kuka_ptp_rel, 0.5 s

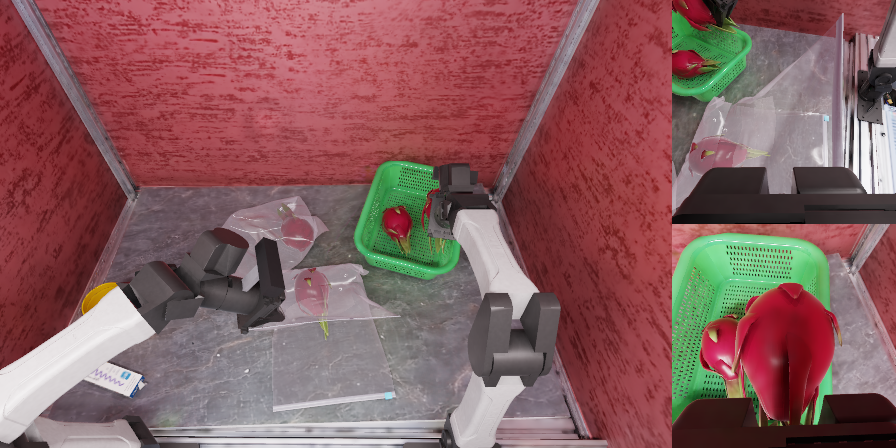R joints 1 104 93 -43 8 9, 446 -318 160, 60 -13 -79, -20 -98 2, 13. L joints -44 75 75 -47 24 23, 200 38 227, 17 -73 -66, -97 -24 1, 0. Camera -119 -61 886, 64 -1 -77, 0 -100 1

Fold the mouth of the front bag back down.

R: PTP_REL {A1 -0.47, A2 14.95, A3 19.75, A4 -5.32, A5 0.14, A6 0.52}
R: GRIP(0.0)
L: PTP_REL {A1 -6.19, A2 -1.99, A3 -8.91, A4 4.24, A5 -5.32, A6 -3.40}
